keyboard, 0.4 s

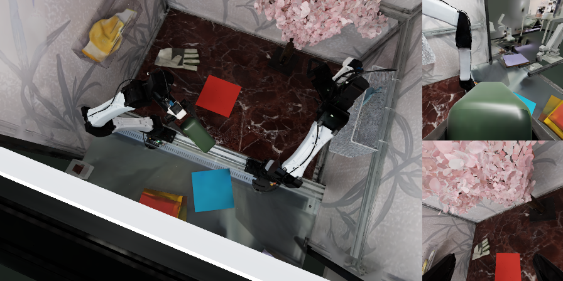R 382 733 421, -12 35 93, 66 73 -19, 86. L -73 785 218, 68 22 -69, -72 6 -69, 64. Camera 1176, 0 98 21, 100 0 0

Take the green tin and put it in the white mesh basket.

R> a124 r2 s2 i3 q17 j19 L> a11 r45 w85 k3 q26 l9 x41
